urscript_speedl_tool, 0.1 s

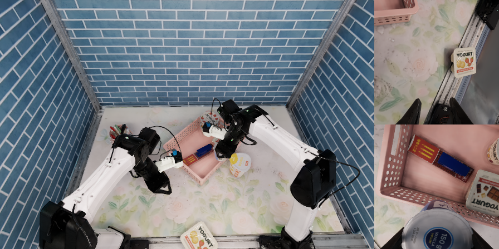R 156 701 454, -19 97 12, 47 -2 88, 71. L -66 691 283, 48 86 -18, 44 -42 -80, 39. Camera 874, 1 77 64, 100 -1 0

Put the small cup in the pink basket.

speedl(in_tool([0.023, 0.098, 0.047, 0.04, 0.00, -0.03]), a=5) # right
rq_move(92) # right
speedl(in_tool([0.000, 0.000, 0.000, 0.00, 0.00, 0.00]), a=5) # left
rq_move(147) # left
